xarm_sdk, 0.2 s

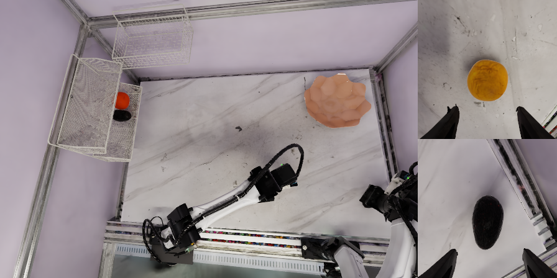R 181 -450 92, 16 -21 -97, -52 -85 10, 75. L 215 -51 102, 6 1 -100, -99 -15 -6, 63. Camera 146 -1 977, 27 17 -95, 5 -99 -16
right.set_servo_cartesian([181.5, -450.0, 91.5, 174.0, -14.0, -29.7])
right.set_gripper_position(685)
left.set_servo_cartesian([215.3, -50.9, 101.9, -176.3, -0.2, -81.3])
left.set_gripper_position(577)

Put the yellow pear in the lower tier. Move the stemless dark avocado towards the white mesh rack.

right.set_servo_cartesian([182.8, -450.0, 89.1, 174.0, -14.0, -29.9])
right.set_gripper_position(687)
left.set_servo_cartesian([215.3, -51.0, 99.9, -176.1, -0.5, -81.4])
left.set_gripper_position(603)
